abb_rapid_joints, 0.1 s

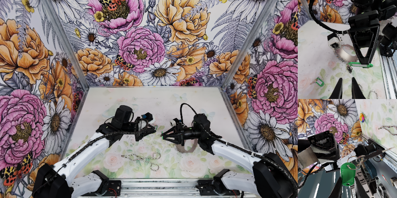R joints 30 72 31 26 -63 97, 188 -23 214, -7 99 -13, -33 -14 -93, 20. L joints -32 67 49 -18 42 25, 217 37 228, 16 -88 -44, -98 -18 1, 15. Camera -138 58 886, 65 0 -76, 0 -100 0
T_ROB_R: MoveAbsJ [29.7,71.7,30.6,25.6,-63.5,97.0], vmax, fine, tool0;
T_ROB_R: g_MoveTo 19.7;
T_ROB_L: MoveAbsJ [-31.6,66.6,49.0,-18.4,41.9,25.1], vmax, fine, tool0;
T_ROB_L: g_MoveTo 14.9;

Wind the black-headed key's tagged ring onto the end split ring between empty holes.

T_ROB_R: MoveAbsJ [29.3,71.1,30.4,29.2,-63.3,97.0], vmax, fine, tool0;
T_ROB_R: g_MoveTo 14.4;
T_ROB_L: MoveAbsJ [-31.8,66.9,50.3,-19.8,43.6,26.1], vmax, fine, tool0;
T_ROB_L: g_MoveTo 14.3;
